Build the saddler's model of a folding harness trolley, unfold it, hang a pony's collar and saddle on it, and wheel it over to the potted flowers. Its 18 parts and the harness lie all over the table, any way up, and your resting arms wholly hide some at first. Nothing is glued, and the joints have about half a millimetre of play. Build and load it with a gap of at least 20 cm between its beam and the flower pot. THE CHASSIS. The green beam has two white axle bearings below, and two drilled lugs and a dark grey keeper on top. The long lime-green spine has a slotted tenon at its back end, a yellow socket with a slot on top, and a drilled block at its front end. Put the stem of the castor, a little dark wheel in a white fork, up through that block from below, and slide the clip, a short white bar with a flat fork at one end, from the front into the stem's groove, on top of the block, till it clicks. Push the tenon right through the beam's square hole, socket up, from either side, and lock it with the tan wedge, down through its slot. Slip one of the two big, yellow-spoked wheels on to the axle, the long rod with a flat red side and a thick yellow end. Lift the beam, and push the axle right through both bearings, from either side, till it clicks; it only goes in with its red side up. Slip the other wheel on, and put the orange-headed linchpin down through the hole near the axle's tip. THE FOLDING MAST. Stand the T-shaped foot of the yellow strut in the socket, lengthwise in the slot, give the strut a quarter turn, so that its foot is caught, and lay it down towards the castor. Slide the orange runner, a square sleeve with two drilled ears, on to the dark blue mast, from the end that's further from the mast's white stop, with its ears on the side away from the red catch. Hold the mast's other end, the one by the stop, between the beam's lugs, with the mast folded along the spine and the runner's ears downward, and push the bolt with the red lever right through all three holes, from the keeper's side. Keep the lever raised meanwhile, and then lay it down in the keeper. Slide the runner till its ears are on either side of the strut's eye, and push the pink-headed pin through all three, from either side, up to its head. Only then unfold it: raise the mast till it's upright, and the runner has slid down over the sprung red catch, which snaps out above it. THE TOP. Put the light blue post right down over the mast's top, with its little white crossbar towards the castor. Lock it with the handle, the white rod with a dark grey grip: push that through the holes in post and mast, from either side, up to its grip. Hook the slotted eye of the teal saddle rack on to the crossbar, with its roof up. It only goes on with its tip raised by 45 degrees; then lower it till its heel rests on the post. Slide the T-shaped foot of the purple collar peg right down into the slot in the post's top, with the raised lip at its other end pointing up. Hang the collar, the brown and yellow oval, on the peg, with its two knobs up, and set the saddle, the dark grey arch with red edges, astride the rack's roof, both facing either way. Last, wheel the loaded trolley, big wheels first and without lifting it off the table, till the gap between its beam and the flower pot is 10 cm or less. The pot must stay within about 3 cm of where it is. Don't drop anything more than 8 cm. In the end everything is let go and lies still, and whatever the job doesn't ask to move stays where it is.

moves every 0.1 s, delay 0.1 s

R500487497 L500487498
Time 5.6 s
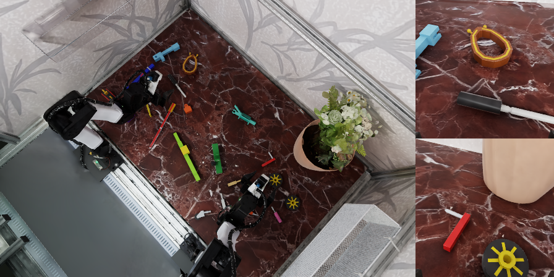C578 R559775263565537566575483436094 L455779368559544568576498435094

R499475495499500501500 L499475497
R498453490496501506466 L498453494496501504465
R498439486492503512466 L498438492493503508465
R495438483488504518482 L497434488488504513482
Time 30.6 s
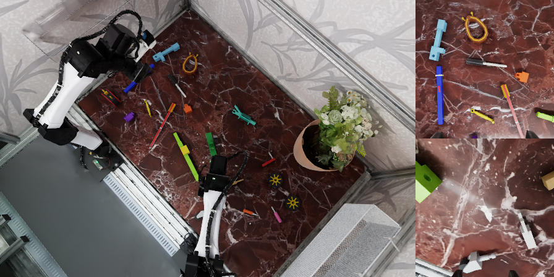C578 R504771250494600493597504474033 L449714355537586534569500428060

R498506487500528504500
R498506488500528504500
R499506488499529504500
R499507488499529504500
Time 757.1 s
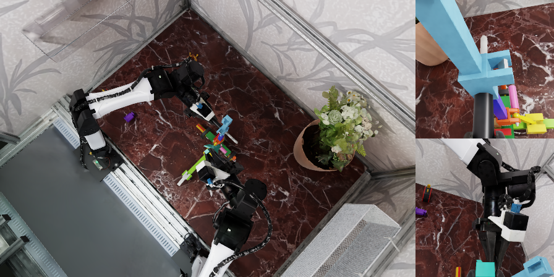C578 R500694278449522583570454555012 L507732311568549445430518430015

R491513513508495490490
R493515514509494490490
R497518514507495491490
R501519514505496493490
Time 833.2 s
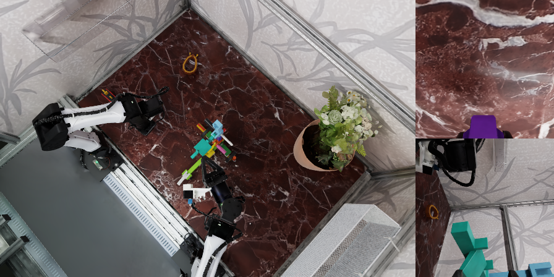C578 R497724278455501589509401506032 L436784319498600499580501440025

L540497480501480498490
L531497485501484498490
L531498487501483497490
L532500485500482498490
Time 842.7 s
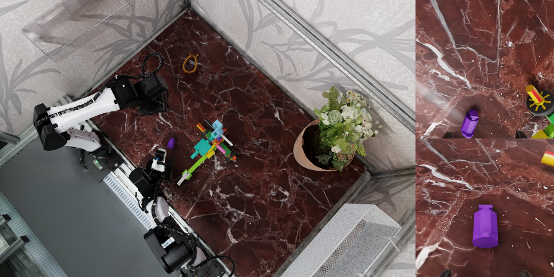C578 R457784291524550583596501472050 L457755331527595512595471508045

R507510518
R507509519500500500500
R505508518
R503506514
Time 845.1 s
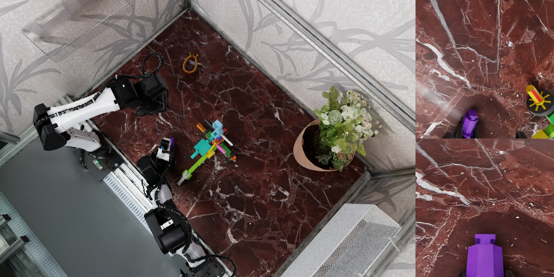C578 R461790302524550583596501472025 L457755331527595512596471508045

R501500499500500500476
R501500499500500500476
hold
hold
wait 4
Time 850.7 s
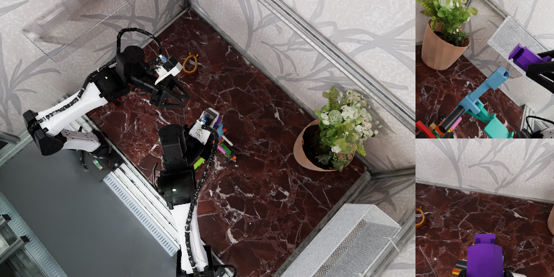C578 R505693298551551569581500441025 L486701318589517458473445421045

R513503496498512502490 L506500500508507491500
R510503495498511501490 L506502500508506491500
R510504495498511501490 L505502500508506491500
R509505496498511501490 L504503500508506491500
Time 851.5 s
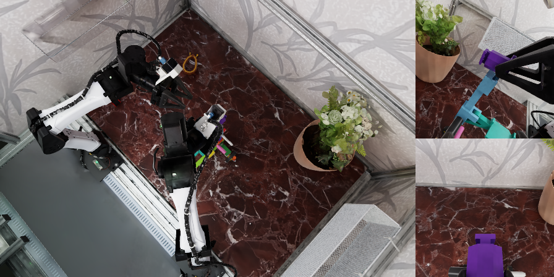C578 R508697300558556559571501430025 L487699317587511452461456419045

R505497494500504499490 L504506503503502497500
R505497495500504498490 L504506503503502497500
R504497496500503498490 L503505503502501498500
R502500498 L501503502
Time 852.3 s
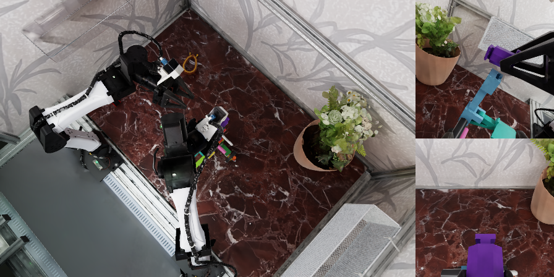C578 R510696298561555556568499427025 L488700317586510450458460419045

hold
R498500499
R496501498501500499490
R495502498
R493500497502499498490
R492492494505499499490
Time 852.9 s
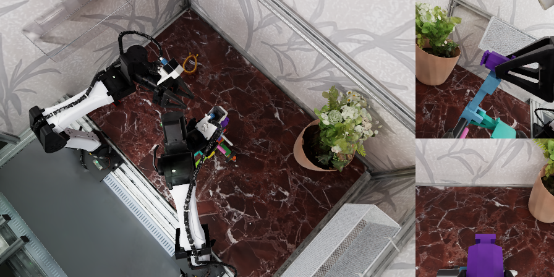C578 R510699299563556554567496426025 L488700317586510450458460419045

R491493492504498500490
R491493493504498500490
R492494494504498500490
R491494493504498499490
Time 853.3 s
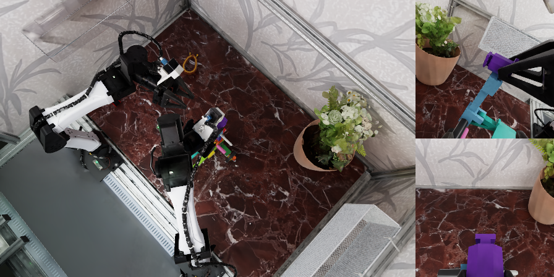C578 R509699298564553555567496426025 L488700317586510450458460419045

R491495493504498500490
R490495493503498500490
R491496494503498500490
R491496493503498500490
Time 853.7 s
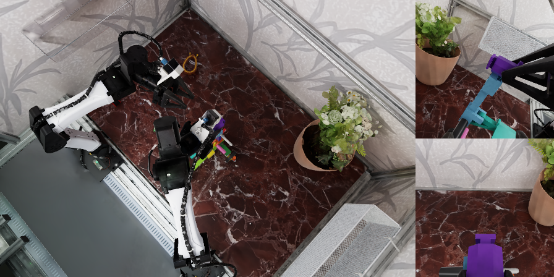C578 R507699297565551556567496426025 L488700317586510450458460419045

R492497492503498500490
R490497492503497500490
R490498493503497500490
R490498493502498500490
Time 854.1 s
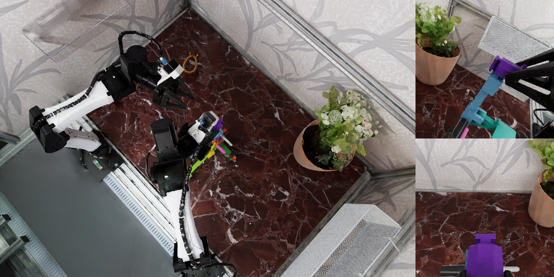C578 R506699297566549557567496426025 L488701317586510450458459419045

R491498494502498500490
R491499493502498499490
R492499493502498499490
R493499493
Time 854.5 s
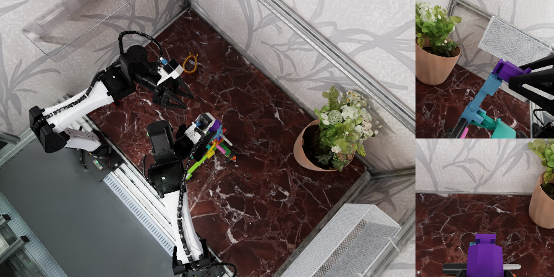C578 R504699296566547558567496426025 L488701317586510450458459419045

R494498494
R495498495
R495498495
R495498495
R496498494
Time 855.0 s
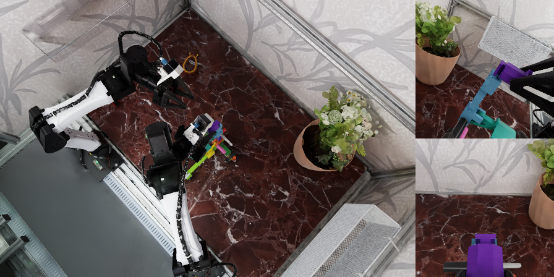C578 R503699296567546559568496426025 L488700317586510450458459419045

R497498495
R498498496
R498498499
hold
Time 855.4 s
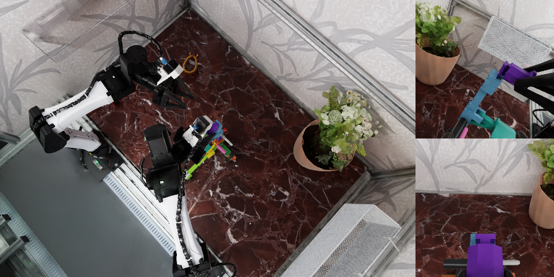C578 R503699294566546559568496427025 L488700317586510450458459419045

hold
hold
hold
hold
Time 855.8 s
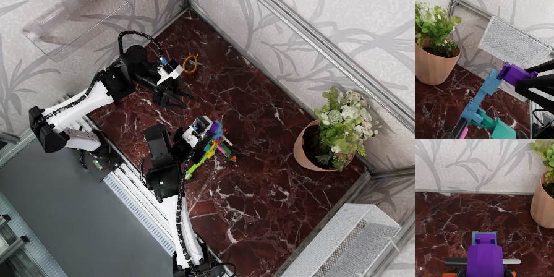C578 R502699294565547560569497428025 L488700317586510450458459419045

R500500500
R499500499
R499500499501500499490
R499500499
hold
R500497500
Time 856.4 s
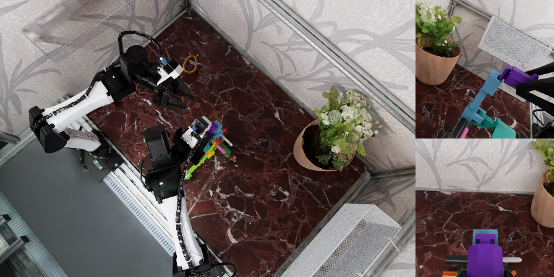C578 R502700294565547560569496428025 L488700317586510451458459419045

R501498500
R501498500
R501498500
R502498500
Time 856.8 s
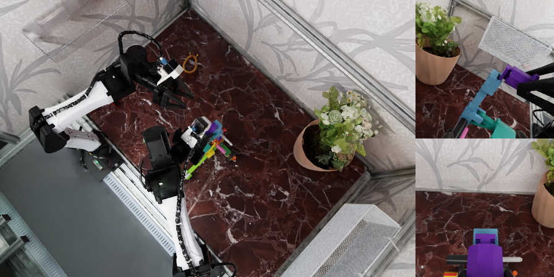C578 R502700294564547561570497428025 L488700317586510451458459419045

R502498500
R502499500
R501499500
hold
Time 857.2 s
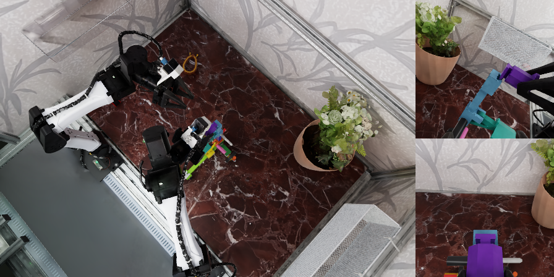C578 R502699294565546561569497428025 L488700317586510451458459419045

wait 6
R500500501499500499490
hold
hold
R499501501
R499503501
R499504501
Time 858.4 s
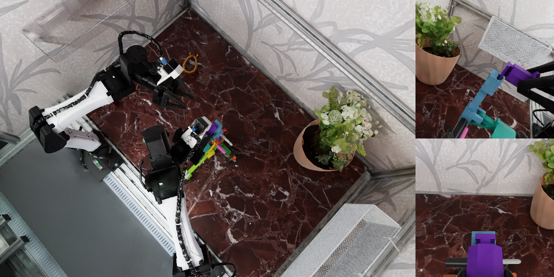C578 R502699294566545560569497428025 L488700317586510451458459419045

R500505501
R501506501
R501507501
R501507501
R502505501
R502503500
R502502500
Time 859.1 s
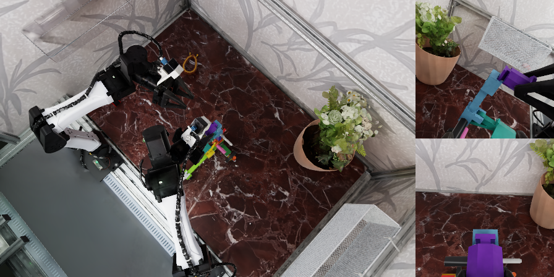C578 R502701295566546560569495428025 L488700317586510451458459419045

R502500499
R502499499
R502499499
R502499499
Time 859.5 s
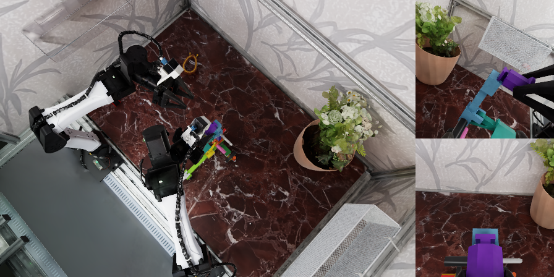C578 R502701295566546560569495428025 L488700317586510451458459419045

R502499499
hold
hold
hold
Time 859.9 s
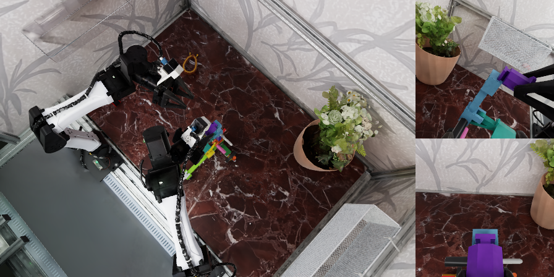C578 R502701295566545560569496428025 L488700317586510451458459419045

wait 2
R499501500
R499500500
R500502500
R500505500
R501507500
R501508500
R500506501
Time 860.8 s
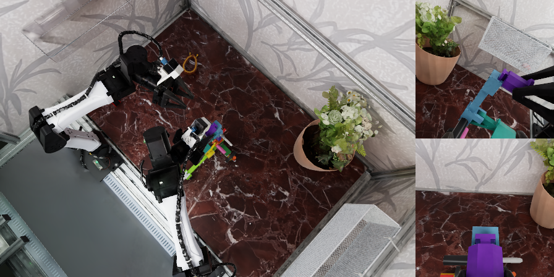C578 R502702294566546560569495428025 L488700317586510451458459419045

R500505501
R500505501
R501506501
R501505501
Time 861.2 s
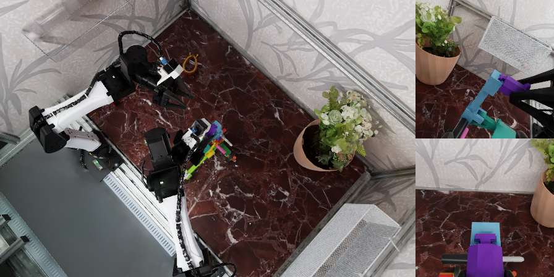C578 R502705294566546560569495428025 L488700317586510451458459419045

R500505501
R500503501
R500502501
R500502501
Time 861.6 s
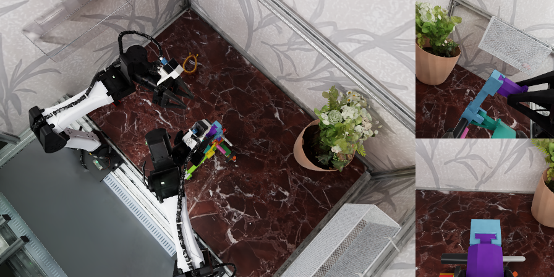C578 R502706294566545560569496428025 L488700317586510451458459419045

R500502501
R500502501
hold
R500502501
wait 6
R500501500
R500500500
R500500500500500500522
R500500500500500500522
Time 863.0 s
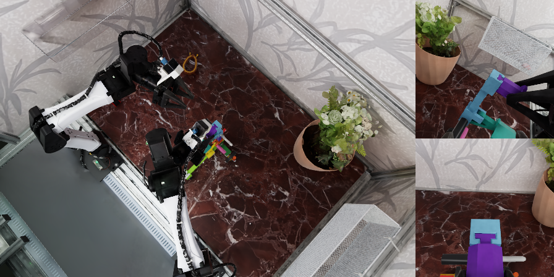C578 R502706294566545560569496428026 L488700317586510451458459419045

R500500500500500500519
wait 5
R498498497
R495496495
R493495493
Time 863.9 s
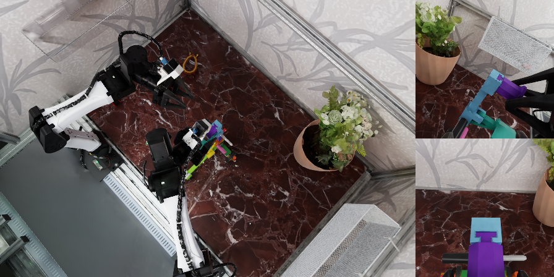C578 R502706294565546560569496428046 L488700317586510451458459419045

R492492492
R492491493
R493489493
R494489493503501500500
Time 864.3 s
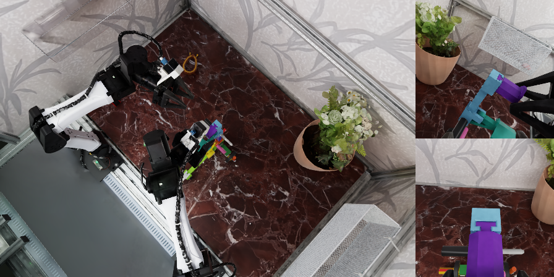C578 R501706293565547560570494429046 L488700317586510451458459419045

R494488494503501500500
R493487493503501500500
R493486493504501500500
R494488493503502499500
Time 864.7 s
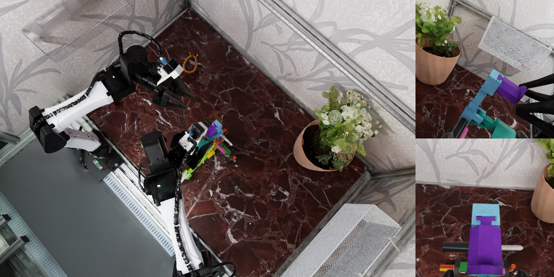C578 R499705291565547560570495429046 L488700317586510451458459419045

R496490495503502499500
R497491496503502499500
R498493498503502499500
R497493499
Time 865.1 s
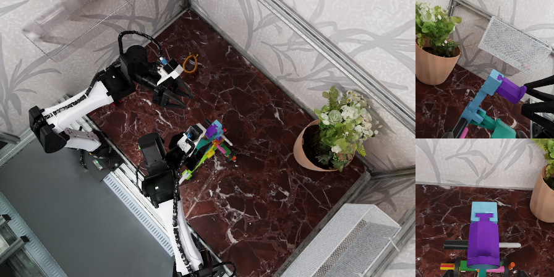C578 R499704290565547560570495428046 L488700317586510451458459419045

R497493499
R497493499
R498495500
R499497500
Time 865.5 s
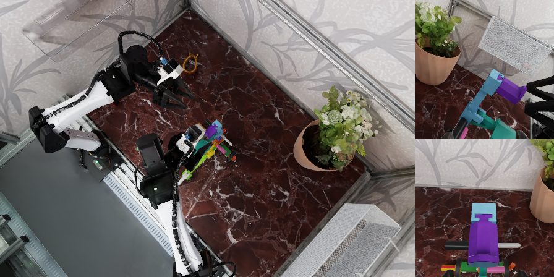C578 R498703290565546560569496428046 L488700317586510451458459419045

hold
hold
R499503502
R499503502
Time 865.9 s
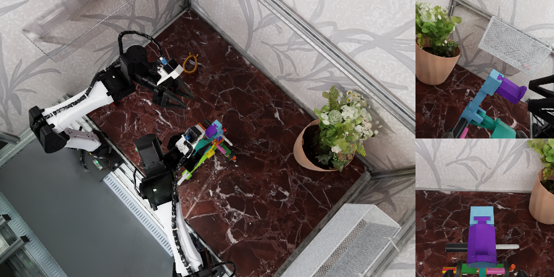C578 R498702290566544560569497427046 L488700317586510451458459419045

R499503502
R500503502
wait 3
L499500502499497502500
L497500505497493505500
L495504511495488509500
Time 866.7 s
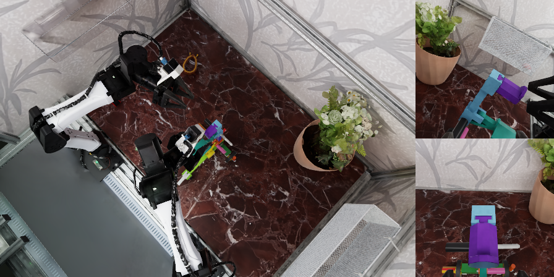C578 R498702290566545560569496427046 L488701318587510451459459418045

L493508517494484511500
L493515524493481514500
L493522528493480515500
L494530531492479517540
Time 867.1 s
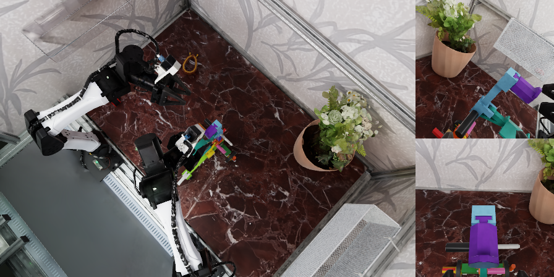C578 R498702290566545560569496427046 L486703322592517463475453416045

L494535533492479517540
L494539533492479517527
L494541534493480517507
L496531525495485513500
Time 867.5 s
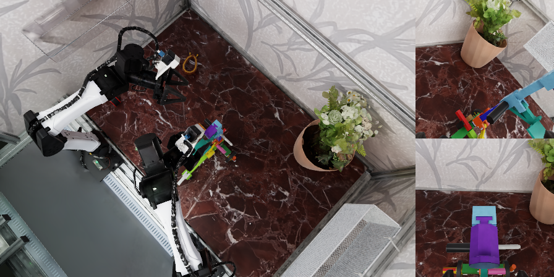C578 R498702290566544560569496427046 L484712332594529481499446416089

L497533526495485513500
L498538529495484514500
L498537526495486513500
L498540529495485514500
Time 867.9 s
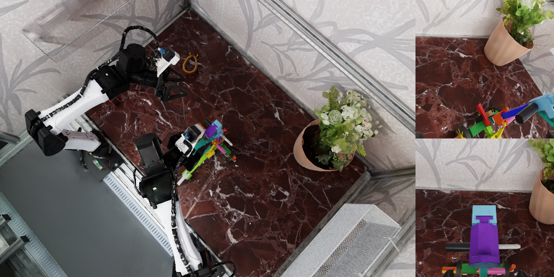C578 R498702290566545560569496427046 L483719339592539493517445419090

L497540530495485514500
L497536527495486513500
L497539528496485514500
L496540529496485514500
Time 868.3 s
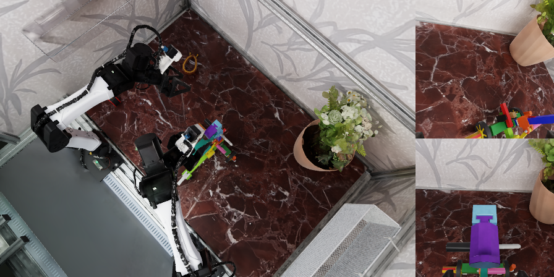C578 R498703290566545560569496427046 L482729347587549504534445424090

L497535526497486512500
L496538529497485513500
L496539530498484514500
L496536528498486513500
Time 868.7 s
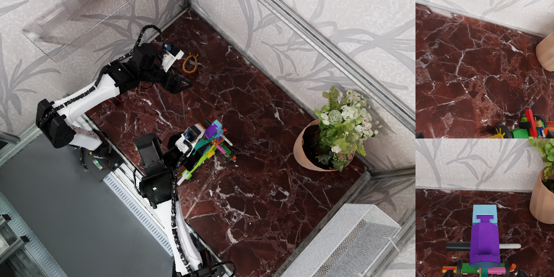C578 R498703290566545560569496428046 L482738354580559514550449430090

L496537529498485514500
L497535531499485514500
L498528528500487512500
L498528529501486512500
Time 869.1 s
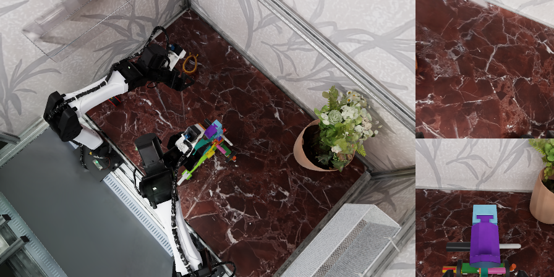C578 R498703290566545560569496428046 L481750362569569522565456438090

L497530530502485513500
L498526528502486512500
L498530529502486513500
L497531530502485514500
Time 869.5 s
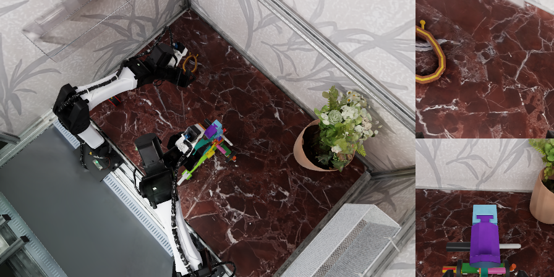C578 R498703290566545560569496428046 L480760369557577530576464446090

L498526526502487512500
L497527524502487513500
L497525521502487513500
L498524520503488513500
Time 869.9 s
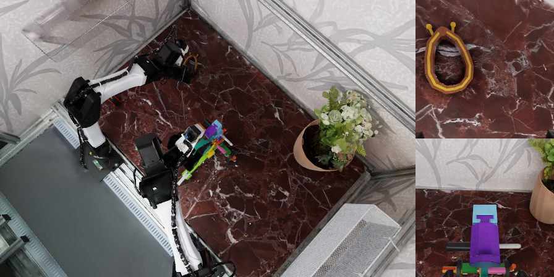C578 R498703290566545560569496428046 L479768377544582538586475455090

L498519514502491511500
L496517511502491511500
L497515510502491510500
L498514510502492510500
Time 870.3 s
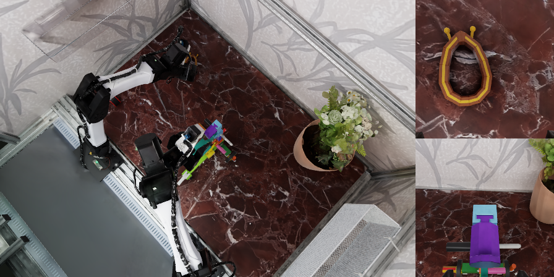C578 R498703290566545560569496428046 L479773382533584543591484462090

L497516508501493509500
L496515507500493509500
L496513506500494508500
L497512505501494509500
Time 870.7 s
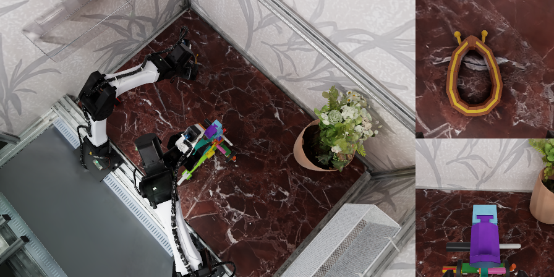C578 R498703290566545560569496428046 L479776384526585546594490467090

L497513504501493510500
L498513503501493510500
L497511502501495508500
L495509500500496506500
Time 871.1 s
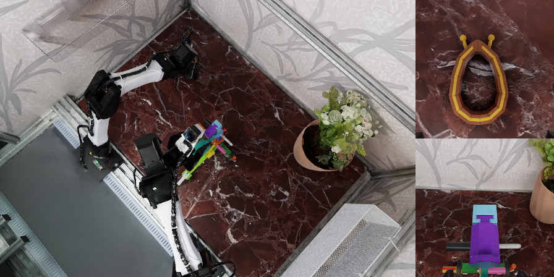C578 R498703290566545560569496428046 L479777386519586548595495470090

L495507500500497505500
L496506500500497505500
L497506500500498504500
L498506499499498503500
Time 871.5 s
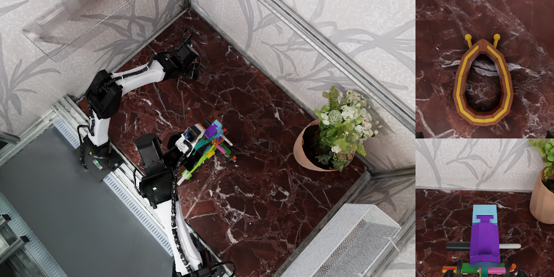C578 R498703290566545560569496428046 L478778386516586549596498472090

L499505499
L500502499
hold
hold
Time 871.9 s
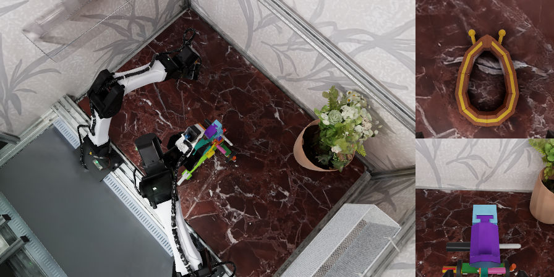C578 R498703290566545560569496428046 L478780386513587548597500474090

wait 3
L501506506
L502513510
L504519514
L506520514
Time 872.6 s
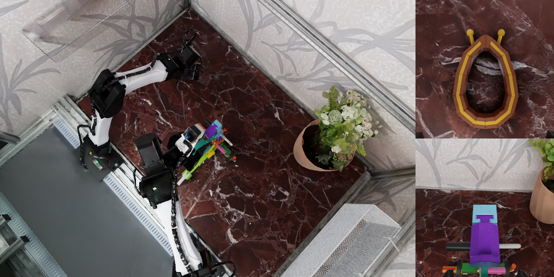C578 R498703290566545560569496428046 L479781386513587548597500474090

L505513514
L504509514
L505506513501502498500
L505507511
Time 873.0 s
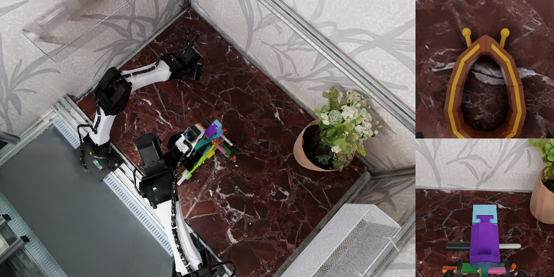C578 R498703290566545560569496428046 L479787389511587548597501475090

L504509510
L503509508
L503509509
L503507508
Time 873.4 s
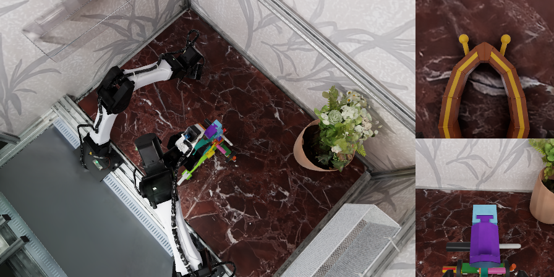C578 R498703290566545560569496428046 L480789391511587548597502475090

L503506508
L503504506
L503502505
L503502505
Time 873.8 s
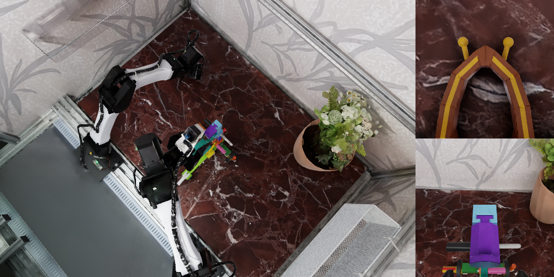C578 R498703290566545560569496428046 L480791392511587548597502475090

L503501504
L503501504
L502502504
L502502503
